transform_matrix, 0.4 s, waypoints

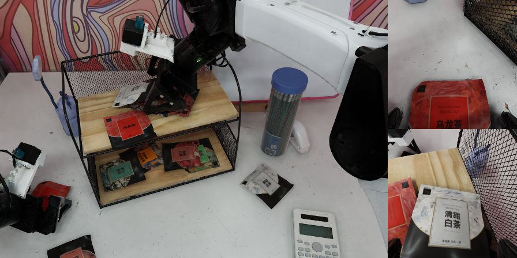R 411 75 197, 6 71 -70, 100 0 9, 93. L 292 300 19, 69 -24 -69, -35 -94 -3, 94. Camera -65 -5 572, 70 1 -71, -1 -100 -2
right matrix: -0.063 0.996 0.064 0.411 0.707 -0.001 0.707 0.075 0.704 0.090 -0.705 0.197; gripper: 0.093
left matrix: 0.637 -0.348 0.688 0.292 -0.257 -0.937 -0.237 0.300 0.727 -0.026 -0.686 0.019; gripper: 0.094

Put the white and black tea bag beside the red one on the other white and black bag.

right matrix: -0.081 0.993 0.081 0.412 0.697 -0.001 0.717 0.078 0.712 0.115 -0.692 0.190; gripper: 0.094
left matrix: 0.635 -0.348 0.689 0.292 -0.257 -0.937 -0.236 0.300 0.728 -0.027 -0.685 0.019
